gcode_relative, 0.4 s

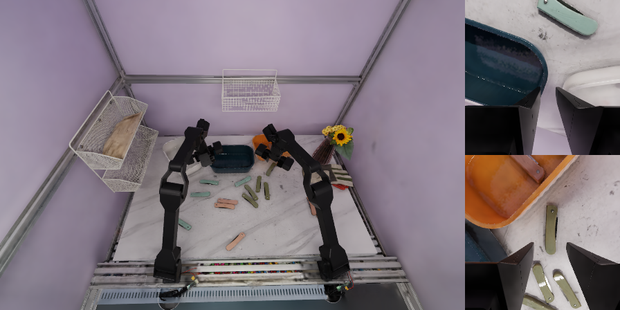R 477 -144 76, 19 -4 -98, -55 -83 -8, 42. L 495 194 96, 23 -11 -97, -28 94 -18, 20. Camera -123 84 881, 63 -2 -77, -2 -100 1

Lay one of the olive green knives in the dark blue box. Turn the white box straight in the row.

T1 G91 G1 X0.0 Y0.1 Z-0.4 A0.0 B0.0 C0.0 S42.1
T2 G91 G1 X-6.6 Y22.8 Z7.5 A-3.8 B7.2 C31.5 S28.1
